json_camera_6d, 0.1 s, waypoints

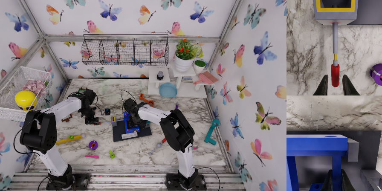R -40 181 926, -7 43 90, 98 -14 14, 12. L -295 167 903, 15 60 78, 20 76 -62, 27. Camera 881, 1 -63 -77
{"right": {"position": [-0.040, 0.181, 0.926], "rotation": [-0.181, -0.895, 0.409, 0.981, -0.137, 0.136], "gripper": 0.012}, "left": {"position": [-0.295, 0.167, 0.903], "rotation": [0.969, -0.246, 0.004, 0.195, 0.760, -0.620], "gripper": 0.027}}

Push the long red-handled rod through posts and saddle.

{"right": {"position": [-0.040, 0.181, 0.926], "rotation": [-0.179, -0.896, 0.406, 0.982, -0.138, 0.130], "gripper": 0.000}, "left": {"position": [-0.295, 0.166, 0.899], "rotation": [0.963, -0.267, -0.044, 0.181, 0.757, -0.627], "gripper": 0.036}}
